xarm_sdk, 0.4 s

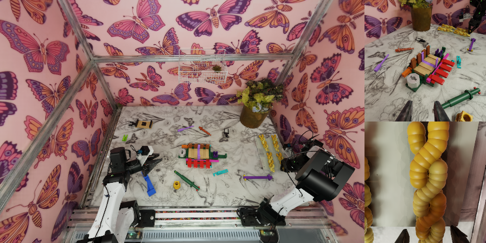R 225 -507 28, 11 0 -99, 1 -100 0, 44. L 225 186 184, 48 -84 -27, -87 -50 0, 28. Camera -120 61 885, 63 1 -78, -1 -100 -2
right.set_servo_cartesian([224.5, -507.3, 28.0, 179.8, -6.6, 0.5])
right.set_gripper_position(388)
left.set_servo_cartesian([224.7, 186.1, 183.9, 179.4, -74.2, -59.7])
left.set_gripper_position(246)

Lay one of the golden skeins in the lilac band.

right.set_servo_cartesian([224.8, -507.0, 38.3, 179.7, -6.7, 0.5])
right.set_gripper_position(0)
left.set_gripper_position(239)
